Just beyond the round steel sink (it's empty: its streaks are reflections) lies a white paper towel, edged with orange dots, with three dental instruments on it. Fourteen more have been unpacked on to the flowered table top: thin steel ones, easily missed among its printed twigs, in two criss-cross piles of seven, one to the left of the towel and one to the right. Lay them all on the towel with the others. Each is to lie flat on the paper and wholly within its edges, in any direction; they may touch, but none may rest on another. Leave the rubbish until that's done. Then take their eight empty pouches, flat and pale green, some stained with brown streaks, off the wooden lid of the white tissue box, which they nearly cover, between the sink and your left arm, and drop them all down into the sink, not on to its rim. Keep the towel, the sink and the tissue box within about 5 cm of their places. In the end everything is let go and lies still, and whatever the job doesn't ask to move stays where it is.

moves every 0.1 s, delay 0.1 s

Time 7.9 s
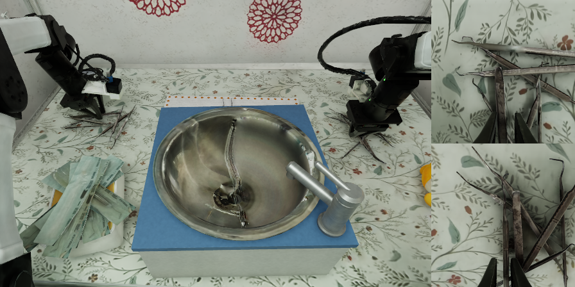C547 R588620369499598521600501500015 L418618392524597510496511401020

L501495503
L500497506
L499505503
L498510500
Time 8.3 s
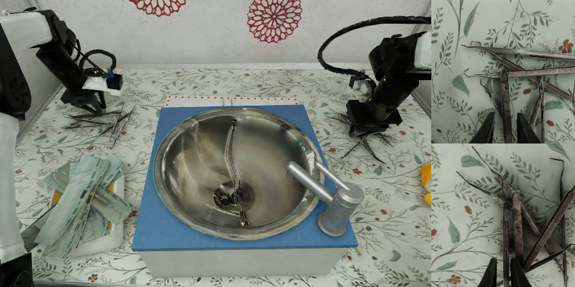C547 R588620369499598521600501500015 L419616393524597510495512401024

L498509498
L497509498
L497510498
L497510498
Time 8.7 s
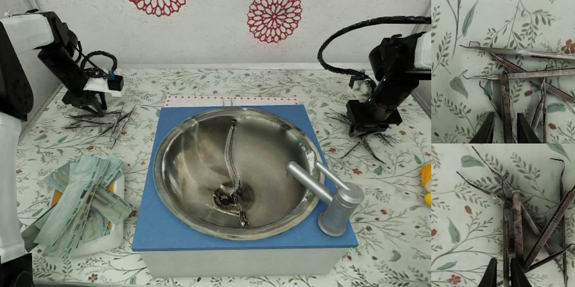C547 R588620369499598521600501500015 L419617393524597509495511401024

L497508499
L497506501
L497505501
L497505501
L497505501
L497504501
